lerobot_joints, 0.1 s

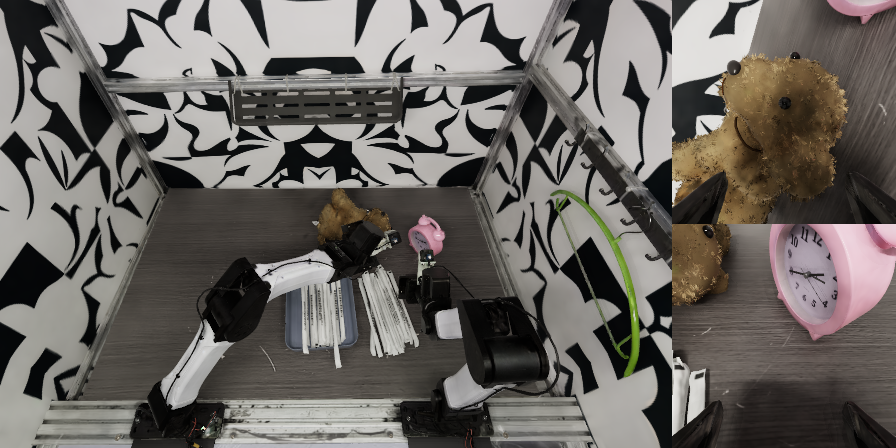R joints 3 89 19 34 4 1, 352 -297 31, 81 -3 -59, -1 -100 3, 84. L joints -50 137 109 -11 -29 38, 449 -137 88, 78 -22 -58, -62 -34 -71, 83. Camera -144 -61 894, 63 0 -78, 0 -100 -1
{"right_j1.pos": 3.1, "right_j2.pos": 89.2, "right_j3.pos": 19.0, "right_j4.pos": 34.4, "right_j5.pos": 4.3, "right_j6.pos": 1.1, "right_grip.pos": 100, "left_j1.pos": -50.5, "left_j2.pos": 137.2, "left_j3.pos": 109.1, "left_j4.pos": -10.9, "left_j5.pos": -28.9, "left_j6.pos": 38.0, "left_grip.pos": 99}

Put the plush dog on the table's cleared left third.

{"right_j1.pos": 3.1, "right_j2.pos": 89.2, "right_j3.pos": 19.0, "right_j4.pos": 34.4, "right_j5.pos": 4.3, "right_j6.pos": 1.1, "right_grip.pos": 100, "left_j1.pos": -50.1, "left_j2.pos": 141.3, "left_j3.pos": 112.4, "left_j4.pos": -10.5, "left_j5.pos": -28.0, "left_j6.pos": 39.1, "left_grip.pos": 99}
